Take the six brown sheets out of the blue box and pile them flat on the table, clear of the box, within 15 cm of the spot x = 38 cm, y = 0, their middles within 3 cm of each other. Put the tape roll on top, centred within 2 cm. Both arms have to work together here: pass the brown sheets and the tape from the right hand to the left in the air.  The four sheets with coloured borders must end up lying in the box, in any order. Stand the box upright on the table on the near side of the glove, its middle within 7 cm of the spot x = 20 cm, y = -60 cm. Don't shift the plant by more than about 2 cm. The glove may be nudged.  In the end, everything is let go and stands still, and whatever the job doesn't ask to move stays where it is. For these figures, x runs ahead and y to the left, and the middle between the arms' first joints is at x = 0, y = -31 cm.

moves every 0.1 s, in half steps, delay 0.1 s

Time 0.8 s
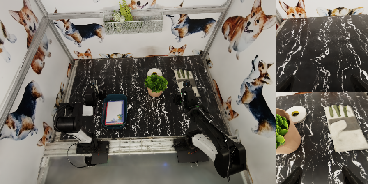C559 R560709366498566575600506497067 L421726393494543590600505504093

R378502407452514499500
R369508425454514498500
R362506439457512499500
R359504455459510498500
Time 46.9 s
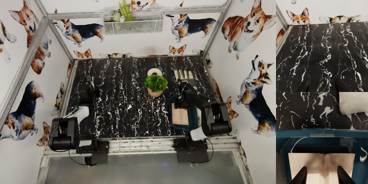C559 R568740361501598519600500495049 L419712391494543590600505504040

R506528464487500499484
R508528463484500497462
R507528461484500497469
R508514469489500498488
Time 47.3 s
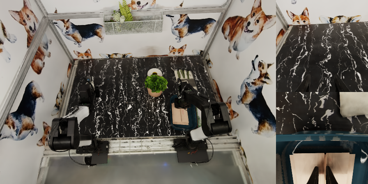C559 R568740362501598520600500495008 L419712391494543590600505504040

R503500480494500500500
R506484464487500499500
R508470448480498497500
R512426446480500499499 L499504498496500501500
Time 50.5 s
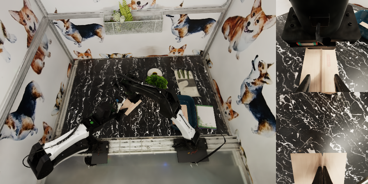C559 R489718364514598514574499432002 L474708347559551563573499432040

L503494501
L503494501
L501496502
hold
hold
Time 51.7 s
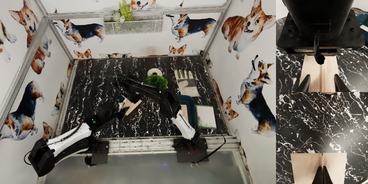C559 R489718364514598514574499432002 L477712350560548564573499432040

L496542495
L497516497
R497498499 L494516496
R497498499 L494516496
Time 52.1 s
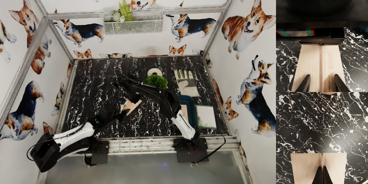C559 R489718364515598514574499432002 L477717350559551563573499432040

R497496499 L494518496
L493518494
L494516496498500501460
L494516496497500503460
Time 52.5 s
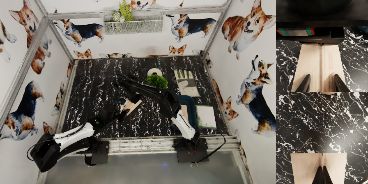C559 R489719364515598514574499432002 L477718350559549563573499432029

L493516494495500504481
L495516493495500504500
L495516493495500504500
L495514493495500504500
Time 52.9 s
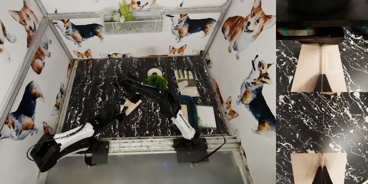C559 R489719364515598514574499432002 L477718350560549564573499432002

L494514496495500504498
L494514496495500504499
L496514495495500504499
L497514493495500504498
L495514493495500504499
L494514496
L494514496
L496512495
L497508497
L497508497
L497506499
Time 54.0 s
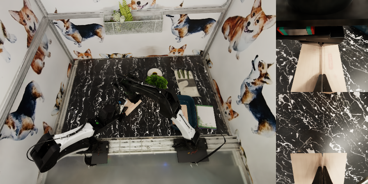C559 R489719364514598514573499432002 L477718350560549564573499432002

L497504499
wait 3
L497504499
R501500502502500499540 L497504499
R501500502502500499540 L498504501
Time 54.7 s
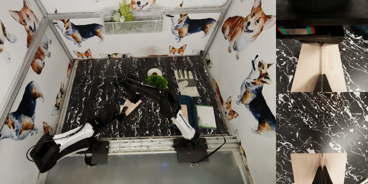C559 R489718364514598514573499432009 L476718349559550563573499432002

R509492496500500496527 L503494503
R520490490496500489500 L520450520516502485499
R511480496497500493500 L524432530522500479499
R501472502501500497500 L520434531522500479499
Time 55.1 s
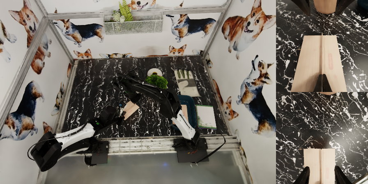C559 R489714364513598514573500432042 L473727346554561558574499432002

R509488496505490502516 L495438549525490480499
R524508489506480504516 L466444568525480480498
R580522462504466500509 L418454599527464481498
R611514448506454504500 L383466616529454485499
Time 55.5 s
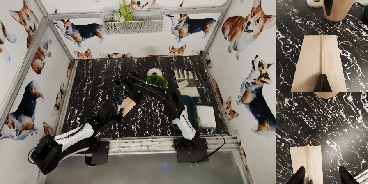C559 R493711361511598515576501435058 L468724352550556566580499441002

R645516443506446504500 L358484622524444491499
R656520454504440505500 L354486623523442493498
R664534477503436501500 L376494602518452497498
R665544491502432499500 L398492587517462500498
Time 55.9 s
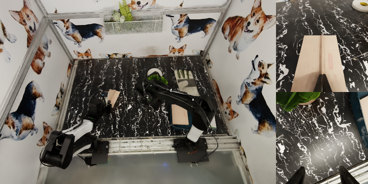C559 R521710349507598519589503454058 L443730368523557579597498474002

R667552519501430497500 L446468567523482500498
R665552536503430497500 L474456557523492500498
R649554549502440495500 L495450543525500499498
R627554555500446496500 L501454536522502500498
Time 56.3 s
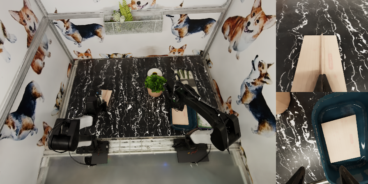C559 R554714350504598521596502472058 L433734373511559580599498487002

R583546539497458497500 L499458532522502500498
R549540522493470498500 L501460532520502501498
R512534510493476498500 L500460530520502501498
R498534505492484501500 L500462530519502499499
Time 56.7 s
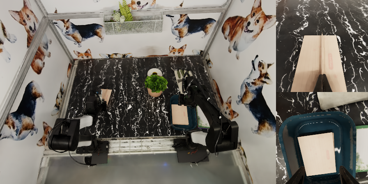C559 R570717355505598521599499484058 L432733374511558581599498487002

R493530503494488502500 L502464527517502500498
R493530503494492502500 L501470521513502500498
R494530502494496502500 L504480511509502501498
R494530502494496502500 L504490505
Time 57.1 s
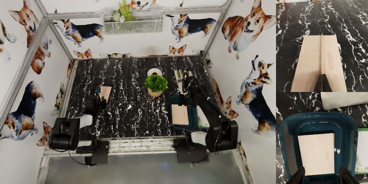C559 R570717355504598521599498489058 L432730377511553584599499487002

R494524502494498502500
R495514504
R497504503
hold
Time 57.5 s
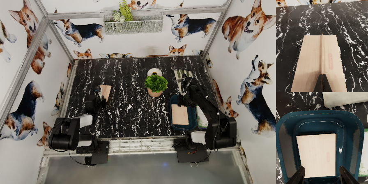C559 R570721355503598518599499490058 L432729378511551585599499487002

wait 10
L499504498
L499504498
hold
hold
hold
R494510519507496502500 L500494506508500499498
R491520538516494503500 L501486515516500498498
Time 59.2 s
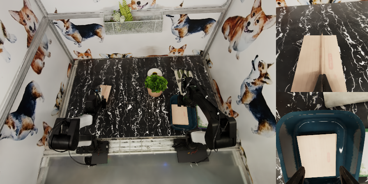C559 R570721355503598518599499490058 L432728378511551585599499487002

R485554546516492503500 L500506517518500497498
R482580549516490503500 L500528517516500498498
R485588533509490501500 L502552506506502500498
R487580522506492500500 L502554499502502499498
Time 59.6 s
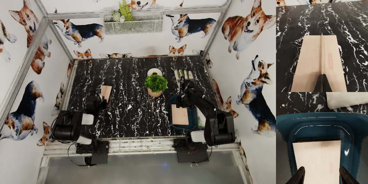C559 R569731357502598519600499491058 L432734378512550586599499487002

R490550514504494500500 L502530499504502499498
R495530508503494501500 L502516499502502499498
R496522495498496501500
R500530477489496498500
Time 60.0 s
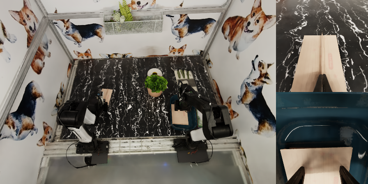C559 R568740357502598517600500493058 L432741378512552585599499487002

R501530474489496498500
R501528474489496498500
R501526474489496498495
R501526474489496498495
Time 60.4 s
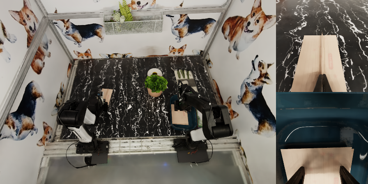C559 R568741357501598518600500493058 L433741378512552585599499486002

R501524474489496498489 L498500501502500499538
R503524473488496496492 L498502501500500500538
R503524473488496496480 L498500501500500500526
R505526473486498497484
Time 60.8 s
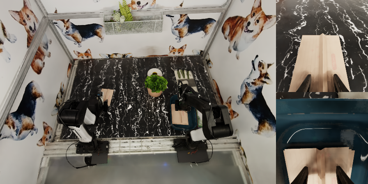C559 R568741358500598519600501493043 L433741377513552585599499486038

R504526471486498497461 L499506492494500500500
R505524468485498495469 L498514484487498500500
R504510477490498495488 L497502482484498502500
R503496486492498496500 L497486482485498501500
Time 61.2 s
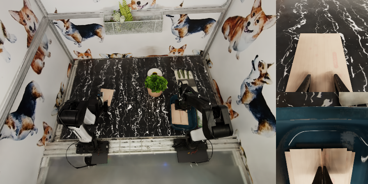C559 R568740359500598520600501494002 L433742377513554583599499486038

R507482472485496495500 L498468488488498502500
R509468456479496495500 L499460492490500502500
R512424457481496494499 L498458494490498502500
R514382469488498496499 L500456494490498502500
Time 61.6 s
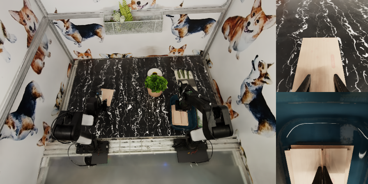C559 R568738355501599514600500494002 L432735376513554583599499486038

R503368486500510496499 L500456494487498500500
R494380485506522493499 L500454494489500500500
R450428459504540494499 L500452494489500500500
R411462444504554494499 L501452491490500502500
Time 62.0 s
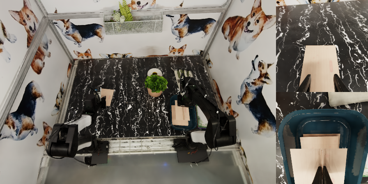C559 R567720355502599516600499490002 L432725376513553584599499486038

R364480444507562495499 L515452484490506502500
R344484460510570498499 L531450474492512501500
R330486491512572498499 L562458453494524500500
R325490512509572496499 L588466437496534500500
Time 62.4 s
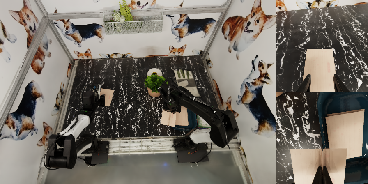C559 R542718345507599515597497476002 L434717375514554583599499483038

R331492538509572495499 L602480425496540501500
R335492551506568493499 L603488423496540501500
R351492569505562492499 L607494421498540501500
R363492575505554492499 L607498421500540500500
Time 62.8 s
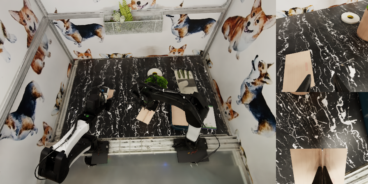C559 R510718351511599512586496449002 L452710365535551579592499460038

R393494568507540495499 L602502423499538498500
R419496556508526499499 L595502428499536498500
R467496527507514495499 L577498448501528497500
R495496508504508492499 L564494465506522493500
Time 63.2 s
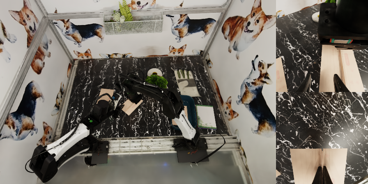C559 R488718364510599513575502434002 L470710352555550567578500437038

R512498498502504489499 L540508492506508493500
R510498498503502490499 L524526506506500493500
R506500500504500492499 L509542507497496499500
R504502500504500492499 L501542504494496502500
